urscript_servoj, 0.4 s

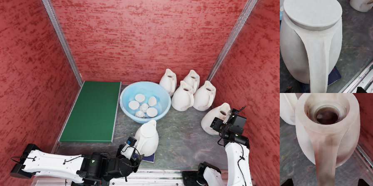R joints -28 49 42 -35 3 4, 240 -441 190, 63 -40 -66, -54 -84 -2, 69. L joints -93 45 36 -33 -38 -41, 89 58 192, 58 -62 -52, -65 -75 16, 68. Camera -125 66 867, 67 -3 -74, -2 -100 3
servoj([-0.4866, 0.8583, 0.7355, -0.6122, 0.0521, 0.0723]) # right
rq_move(60) # right
servoj([-1.6272, 0.7918, 0.6355, -0.5708, -0.6675, -0.7116]) # left
rq_move(63) # left

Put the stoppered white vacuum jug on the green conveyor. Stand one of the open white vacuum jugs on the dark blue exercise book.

servoj([-0.4898, 1.0657, 0.7870, -0.6085, 0.0541, 0.0839]) # right
rq_move(62) # right
servoj([-1.5395, 0.9917, 0.6998, -0.5744, -0.6669, -0.7118]) # left
